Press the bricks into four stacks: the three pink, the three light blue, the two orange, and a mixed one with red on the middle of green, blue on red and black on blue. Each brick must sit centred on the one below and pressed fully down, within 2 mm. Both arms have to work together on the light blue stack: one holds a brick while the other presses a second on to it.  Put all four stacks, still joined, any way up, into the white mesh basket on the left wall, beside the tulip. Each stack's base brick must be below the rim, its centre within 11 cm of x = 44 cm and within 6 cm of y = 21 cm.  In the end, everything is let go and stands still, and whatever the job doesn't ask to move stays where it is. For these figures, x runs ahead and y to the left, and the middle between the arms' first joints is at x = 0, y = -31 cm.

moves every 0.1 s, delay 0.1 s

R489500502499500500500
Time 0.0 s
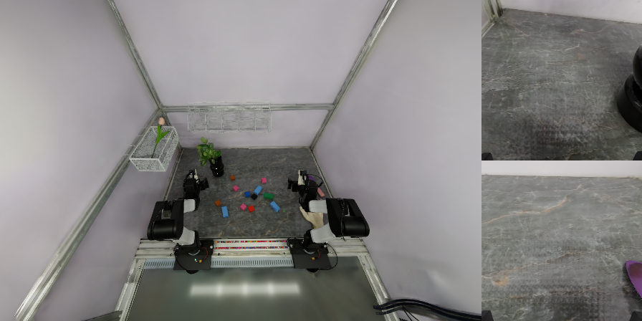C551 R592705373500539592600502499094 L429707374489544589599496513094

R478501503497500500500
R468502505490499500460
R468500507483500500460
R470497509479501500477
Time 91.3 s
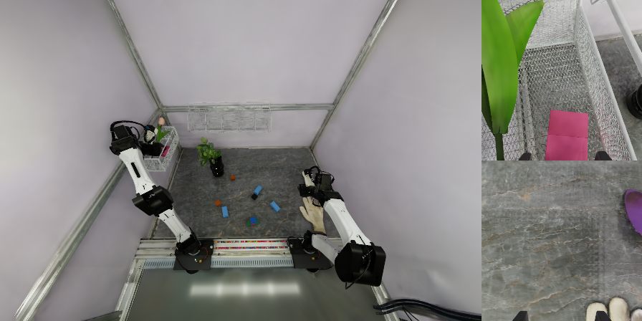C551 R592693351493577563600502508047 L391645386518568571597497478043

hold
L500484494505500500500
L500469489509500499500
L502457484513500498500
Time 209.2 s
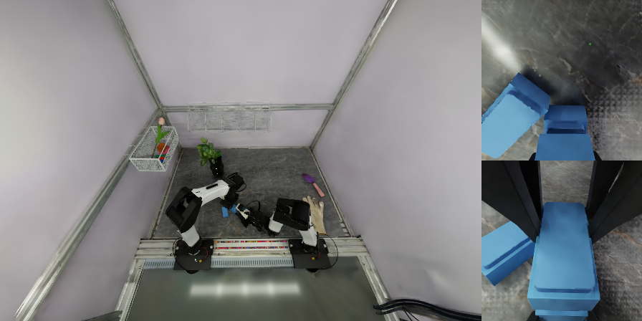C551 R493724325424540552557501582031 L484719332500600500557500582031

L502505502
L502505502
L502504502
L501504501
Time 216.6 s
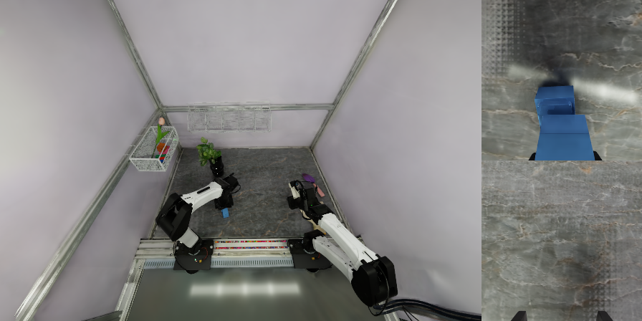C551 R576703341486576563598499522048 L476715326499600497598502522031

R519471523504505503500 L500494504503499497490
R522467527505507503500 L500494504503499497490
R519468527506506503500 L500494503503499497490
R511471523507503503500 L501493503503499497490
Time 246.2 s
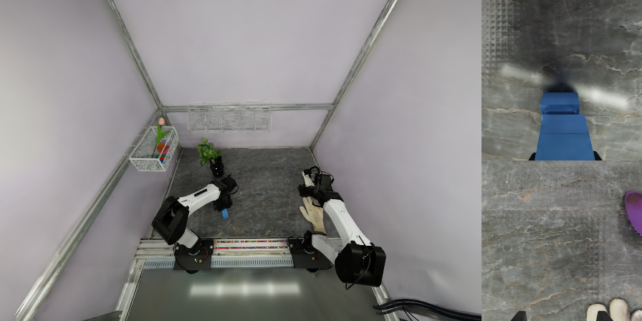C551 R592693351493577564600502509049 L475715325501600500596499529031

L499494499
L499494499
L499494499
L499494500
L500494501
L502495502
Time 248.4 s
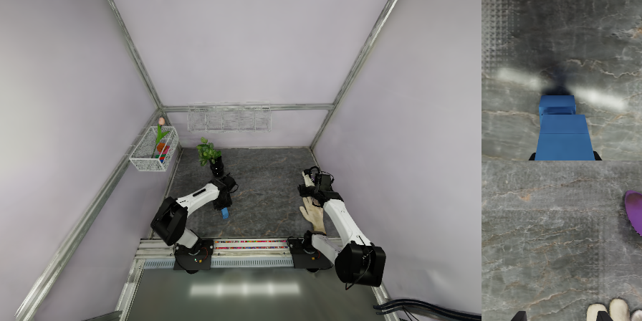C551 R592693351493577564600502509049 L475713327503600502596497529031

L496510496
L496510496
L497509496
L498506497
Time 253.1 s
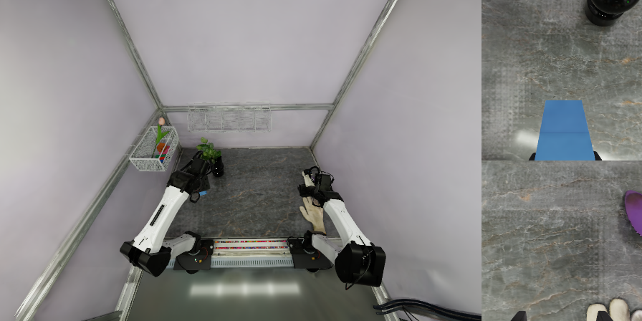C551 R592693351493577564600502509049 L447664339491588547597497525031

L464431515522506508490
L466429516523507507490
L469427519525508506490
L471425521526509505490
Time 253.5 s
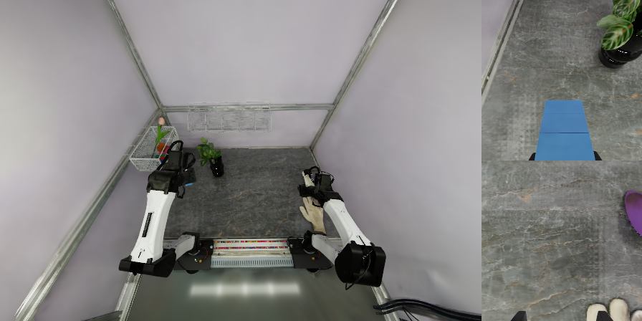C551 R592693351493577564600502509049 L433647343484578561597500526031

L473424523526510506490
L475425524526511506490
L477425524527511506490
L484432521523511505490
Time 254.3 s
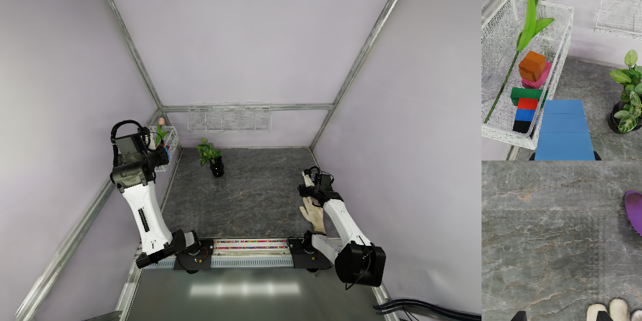C551 R592693351493577564600502509049 L413618353483555582598498521031

L508478502509505502490
L506479501508504502490
L505479501508503502490
L504480501508503502490
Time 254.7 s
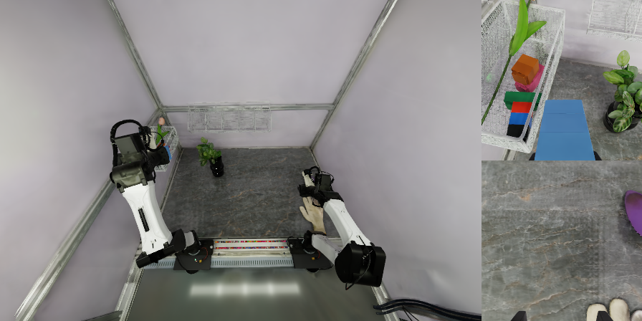C551 R592693351493577564600502509049 L415616353487553583598498517031

L503485501506502502490
L501490500504501502490
L501493499503500501490
L501495498
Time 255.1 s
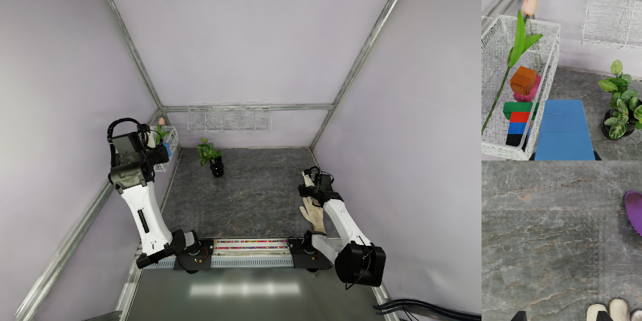C551 R592693351493577564600502509049 L415613354487550586599498516031

L500497499
L500500500
L500502501
L499502501
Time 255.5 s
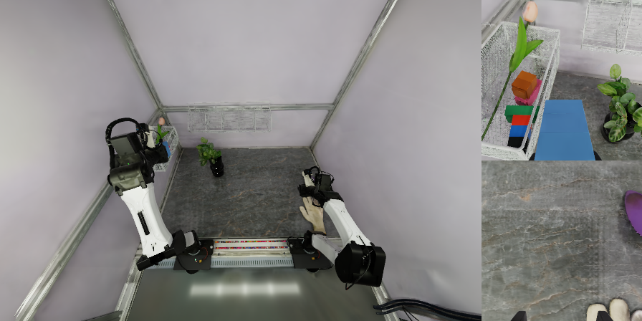C551 R592693351493577564600502509049 L416612353487548587599499515031

L499503501
L499502501
L500502501
L499502501
L499502501
L500502500
L489499505
L478495510
L467492514499499500490
L465493516
L468494514497502500490
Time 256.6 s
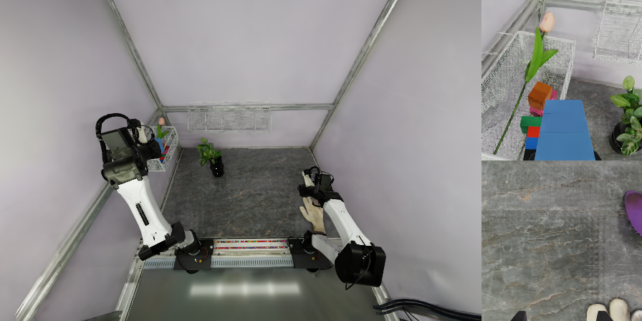C551 R592693351493577564600502509049 L406608357483546587598498520031

L470502515497502500490
L471511516497503499490
L476517514497503498490
L485526513495503498490
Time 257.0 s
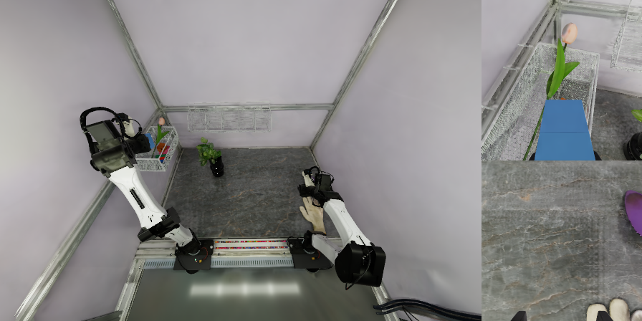C551 R592693351493577564600502509049 L394608363482547586598498522031

L494532513494503499490
L500530510494503500490
L502527506490502500490
L503519504488502501490
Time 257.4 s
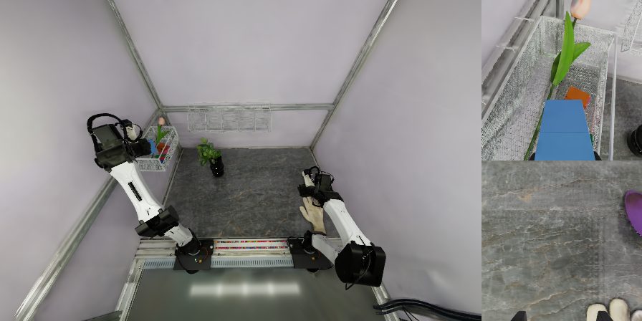C551 R592693351493577564600502509049 L390620367485555582598495521031

L503519503487501500490
L501527502484501498490
L502532498483500497490
L502527496484500497490
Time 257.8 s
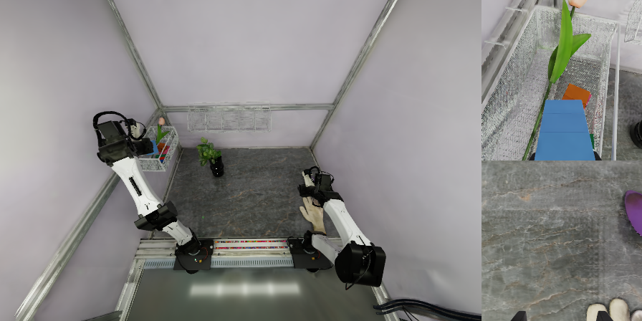C551 R592693351493577564600502509049 L390624370486563576598497520031

L504523495486500498490
L504518495489501498490
L504519495490501498490
L503518495491501498490
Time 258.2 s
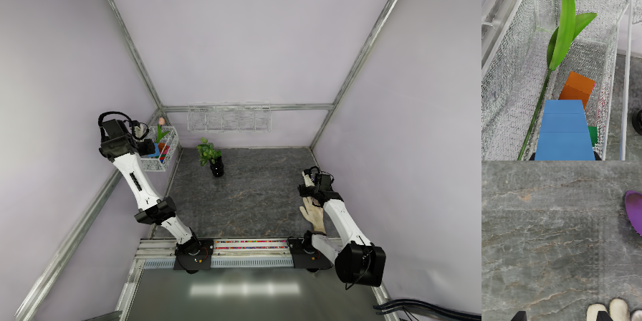C551 R592693351493577564600502509049 L390627370487569571598497521031

L503517497492501499490
L503516498493501499490
L503514498494501499490
L503513498495501499490
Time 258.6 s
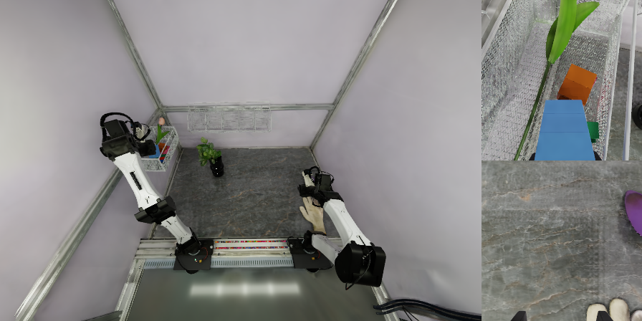C551 R592693351493577564600502509049 L391629369487571569598497521031

L502511498495501499490
L502509498496501500490
L503506497497501500490
L503506498497501500490
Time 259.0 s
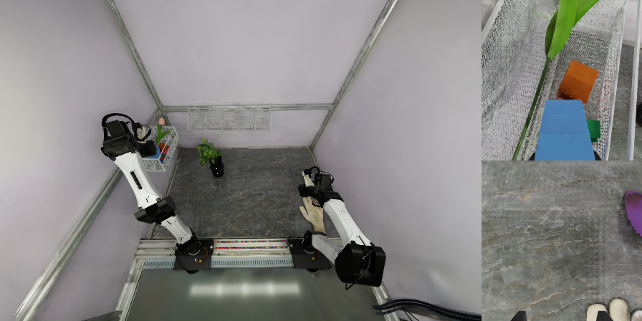C551 R592693351493577564600502509049 L391631369488573568598497521031

L502505497
L502503497
L501502497
L501501497
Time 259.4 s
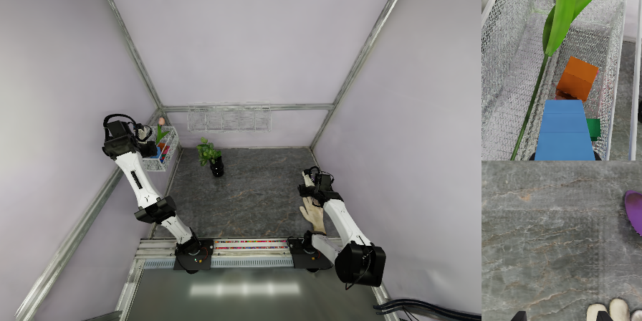C551 R592693351493577564600502509049 L391632369488574567598498520031

L501501498
L501501498
L501501498
L501501498
L501501498
L501501498
L501501498
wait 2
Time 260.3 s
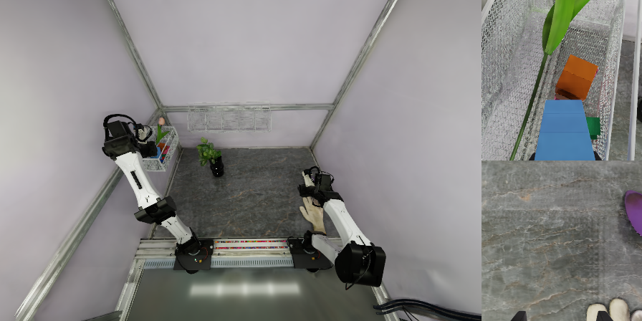C551 R592693351493577564600502509049 L391632369488574566598498520031

hold
hold
L500501500500500500514
L500501500500500500513
L500501500500500500510
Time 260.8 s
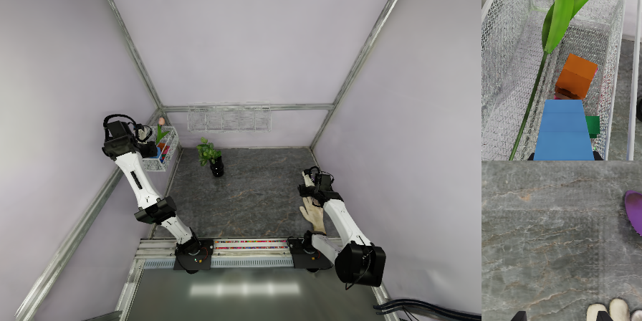C551 R592693351493577564600502509049 L392633368489575565598497520043

L498497502
L498495503
L498495503
L498480501509500503500
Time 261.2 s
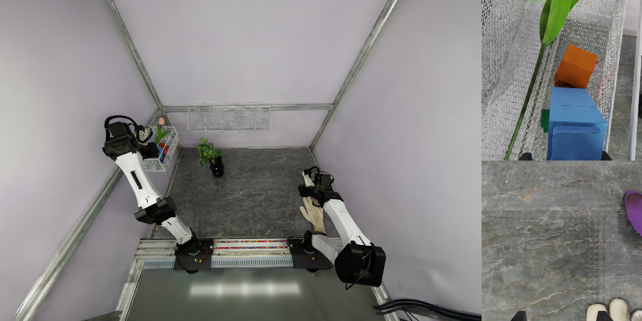C551 R592693351493577564600502509049 L392634368489576564598497520043

L498464497517500505500
L500453495524500506500
L501446493528500506500
L502440496526501506500
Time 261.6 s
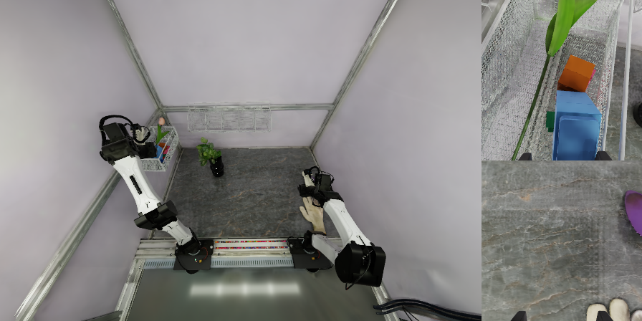C551 R592693351493577564600502509049 L392627365486567572598499521043

L501438499523502504500
L512453497515503502500
L524470491509503499500
L530488489503503497500
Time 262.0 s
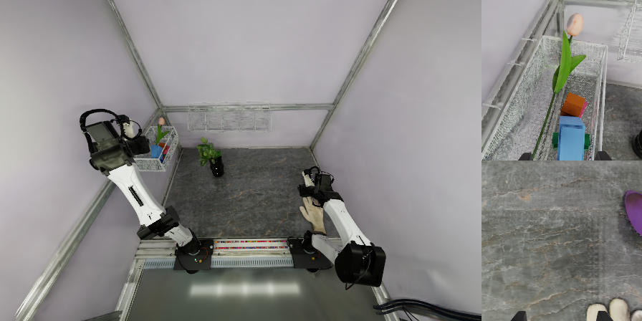C551 R592693351493577564600502509049 L394609362482548586598502520043

L535498486501503496500
L534505485500502497500
L529510487
L522506492
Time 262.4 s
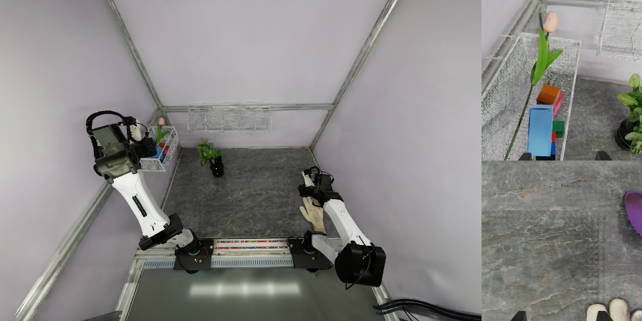C551 R592693351493577564600502509049 L407610356487550586599500515043

L512502498502498499500
L508501500503498499500
L505500501503498499500
L506499501502498500500
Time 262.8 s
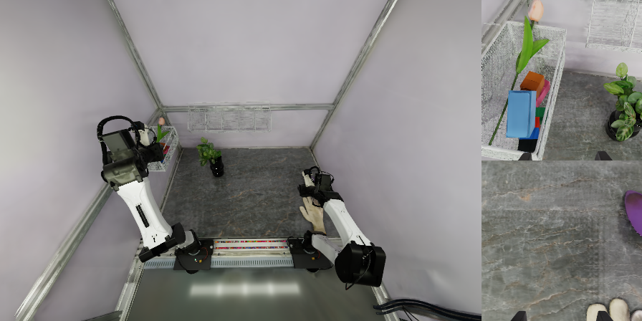C551 R592693351493577564600502509049 L412612354488550585599499515043

L506497501503498500500
L505498501503498500500
L504499500502498499500
L504498501502498499500
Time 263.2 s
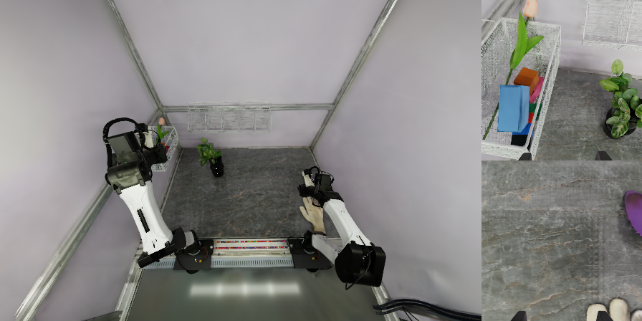C551 R592693351493577564600502509049 L414613353488550586599499514043

L503497502
L501498503
L499498504
L498498504
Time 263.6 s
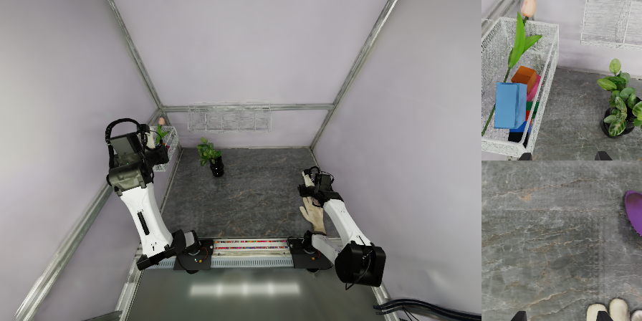C551 R592693351493577564600502509049 L416612352487550586599499515043

L499498504
L499497504
L499498504
L499498503
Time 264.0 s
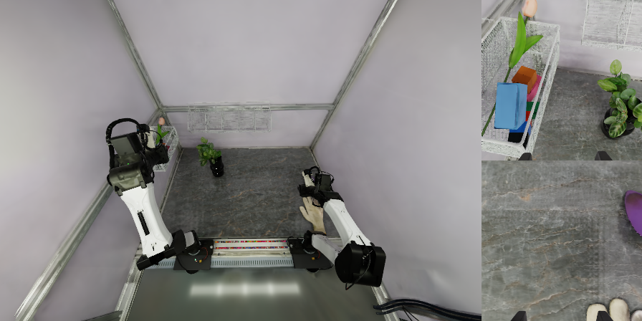C551 R592693351493577564600502509049 L416612353487549586599499515043

L499499502
hold
hold
hold
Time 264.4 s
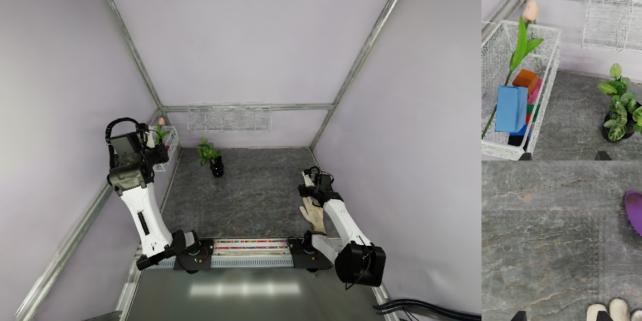C551 R592693351493577564600502509049 L416612353487548587599498516043

hold
hold
hold
hold
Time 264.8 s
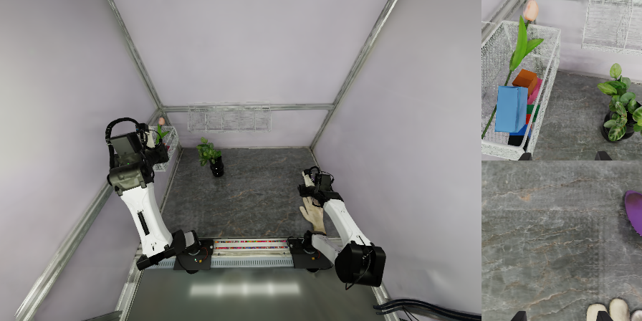C551 R592693351493577564600502509049 L416612353487548587599498516043

hold
hold
hold
hold
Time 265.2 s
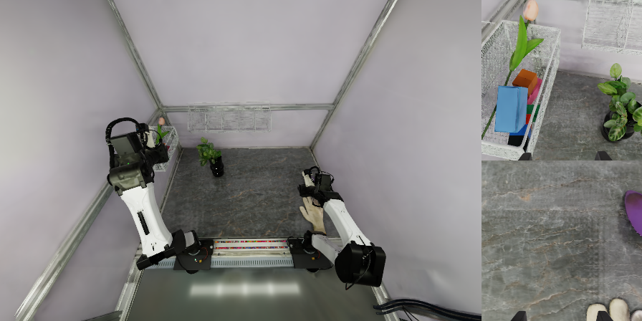C551 R592693351493577564600502509049 L415612353487548587599498516043

hold
hold
hold
hold
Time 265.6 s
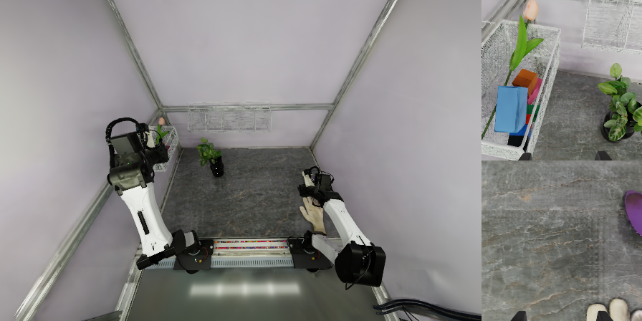C551 R592693351493577564600502509049 L415612353487548587599498516043

done
